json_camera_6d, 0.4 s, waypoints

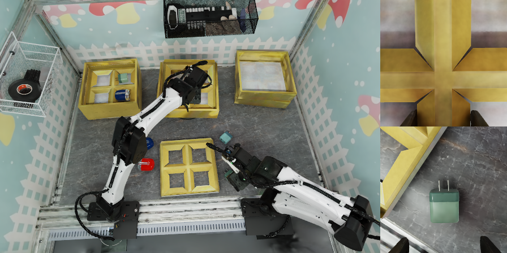R 185 197 906, -17 26 95, 77 -57 30, 63. L -6 -135 1007, 1 -9 100, 100 2 -1, 46. Camera 979, 0 -45 -89
{"right": {"position": [0.185, 0.197, 0.906], "rotation": [-0.616, -0.781, 0.103, 0.768, -0.567, 0.297], "gripper": 0.063}, "left": {"position": [-0.006, -0.135, 1.007], "rotation": [0.017, -0.995, -0.093, 1.000, 0.018, -0.009], "gripper": 0.046}}

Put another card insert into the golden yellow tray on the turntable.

{"right": {"position": [0.185, 0.195, 0.908], "rotation": [-0.614, -0.784, 0.091, 0.770, -0.570, 0.287], "gripper": 0.063}, "left": {"position": [-0.011, -0.122, 1.007], "rotation": [0.028, -0.998, -0.057, 1.000, 0.028, -0.010], "gripper": 0.043}}
